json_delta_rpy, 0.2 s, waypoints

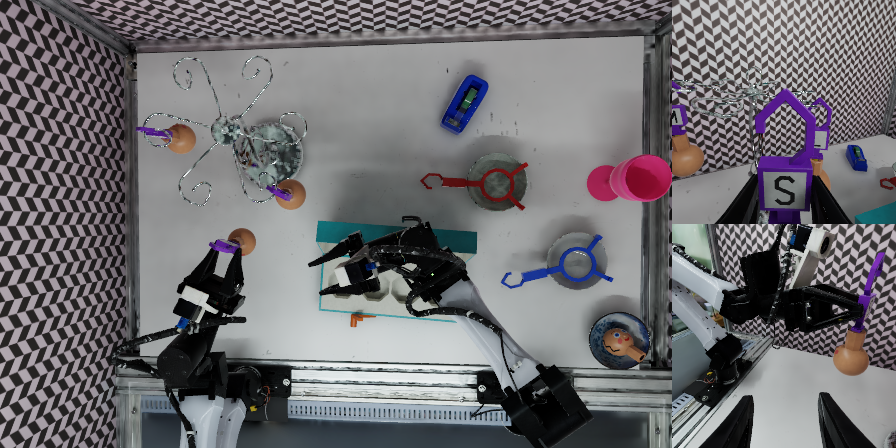R 269 102 255, -34 94 0, 94 34 4, 45. L 315 256 290, 91 -37 16, -38 -93 0, 31. Camera 377 -4 1071, -2 10 -99, -1 -100 -10

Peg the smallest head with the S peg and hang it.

{"right": {"position": {"x": 0.0, "y": 0.0, "z": -0.1}}, "left": {"position": {"x": 38.0, "y": 11.9, "z": 8.8}, "rotation": {"roll": -0.9, "pitch": -2.6, "yaw": 8.8}, "grip": 0.00}}
